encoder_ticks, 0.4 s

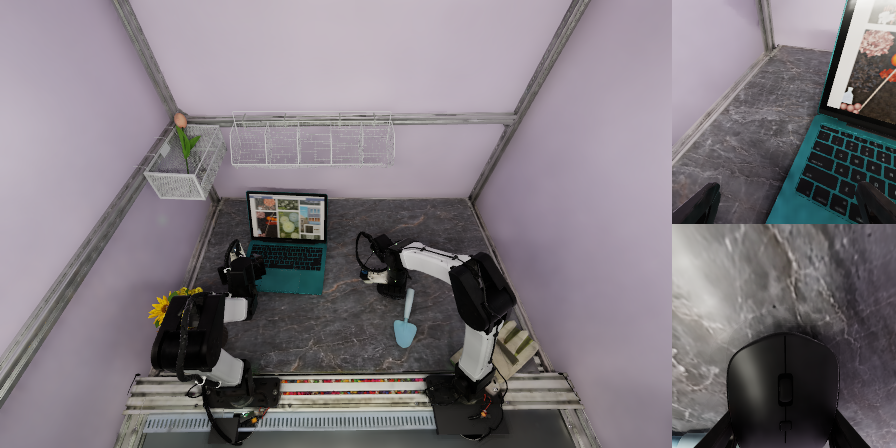R joints 31 110 71 -52 8 -45, 298 -155 26, 4 -12 -99, 96 -25 7, 60. L joints 1 88 22 42 -22 -5, 375 369 92, 84 38 -40, 38 -92 -8, 91. Camera -122 51 900, 63 -1 -78, -1 -100 0
2398,3299,2854,1452,2138,1534,60,2054,3053,2298,2523,1799,1996,91

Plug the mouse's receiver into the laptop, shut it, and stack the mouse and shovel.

2494,3312,2875,1431,2135,1630,19,2039,3010,2298,2456,1831,2013,91
